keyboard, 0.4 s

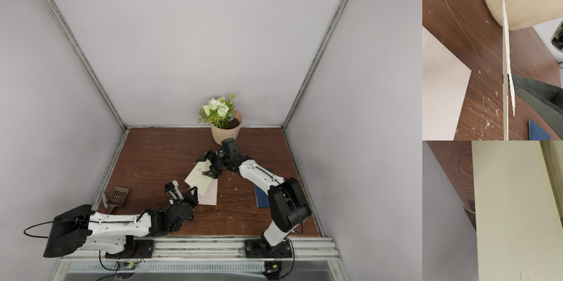R -50 736 435, -83 54 14, 43 77 -47, 79. L -78 743 321, 35 32 88, 56 -83 8, 1. Camera 903, 0 77 63, 100 1 0

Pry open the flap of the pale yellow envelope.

R> d2 r15 w4 L> d1 r2 x1
